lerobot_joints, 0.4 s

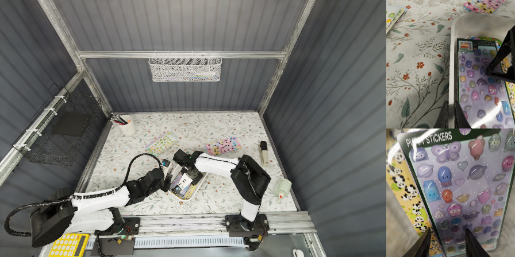R joints 52 102 66 -47 3 -85, 210 -43 40, 10 7 -99, 67 73 12, 44. L joints -55 70 24 4 -14 -19, 215 68 66, 61 -45 -65, -53 -85 10, 6. Camera -126 -47 876, 64 -1 -77, -2 -100 0
{"right_j1.pos": 52.2, "right_j2.pos": 101.5, "right_j3.pos": 66.1, "right_j4.pos": -47.5, "right_j5.pos": 2.6, "right_j6.pos": -85.3, "right_grip.pos": 47, "left_j1.pos": -55.0, "left_j2.pos": 69.6, "left_j3.pos": 23.8, "left_j4.pos": 3.7, "left_j5.pos": -13.8, "left_j6.pos": -19.3, "left_grip.pos": 7}

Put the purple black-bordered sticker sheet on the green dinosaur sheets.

{"right_j1.pos": 52.0, "right_j2.pos": 103.2, "right_j3.pos": 68.7, "right_j4.pos": -47.3, "right_j5.pos": 2.4, "right_j6.pos": -84.6, "right_grip.pos": 49, "left_j1.pos": -55.0, "left_j2.pos": 69.6, "left_j3.pos": 23.8, "left_j4.pos": 3.7, "left_j5.pos": -13.8, "left_j6.pos": -19.3, "left_grip.pos": 0}
